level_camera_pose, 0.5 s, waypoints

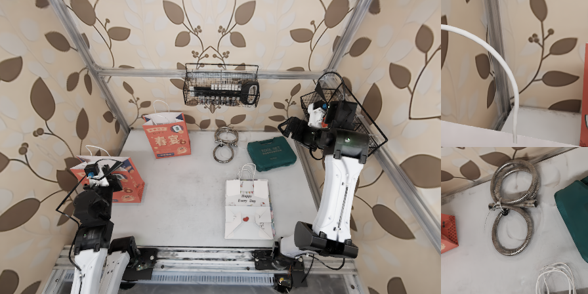R 253 467 450, -29 60 74, 86 50 -7, 89. L -423 577 367, -28 0 96, 96 9 28, 3. Camera 891, 0 77 63, 100 0 0
R563617362471560574586550493089 L394644342472500596596509528003

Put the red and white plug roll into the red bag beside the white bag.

R582614365495562578596526486090 L392648340473501596596497527000
